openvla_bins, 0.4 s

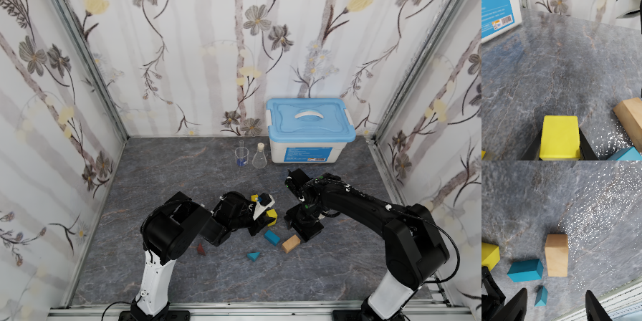R 180 237 866, -14 71 69, 58 63 -52, 55. L 104 196 950, 86 1 52, 37 69 -63, 29. Camera 905, 0 -63 -77

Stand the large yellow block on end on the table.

128 128 128 128 128 128 148 127 128 128 127 128 129 60
